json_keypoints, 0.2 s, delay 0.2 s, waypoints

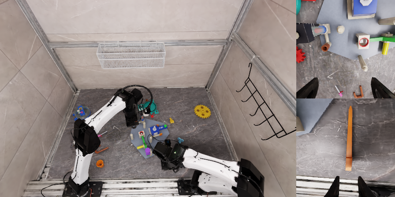R 104 -161 65, 12 2 -99, 8 -100 -1, 30. L 338 45 144, 1 -6 -100, -98 -22 0, 82. Camera -104 -50 896, 64 0 -77, -2 -100 -1
{"right": {"points": [89.7, -163.9, 184.0, 101.9, -136.1, 65.2, 105.9, -186.4, 64.6]}, "left": {"points": [336.1, 51.6, 263.6, 287.8, 33.3, 143.8, 387.4, 55.9, 143.8]}}

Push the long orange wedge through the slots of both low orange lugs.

{"right": {"points": [89.7, -159.2, 175.8, 104.7, -134.1, 56.7, 107.3, -184.4, 57.1]}, "left": {"points": [412.9, 113.0, 252.4, 397.7, 62.1, 133.1, 459.4, 144.4, 134.5]}}
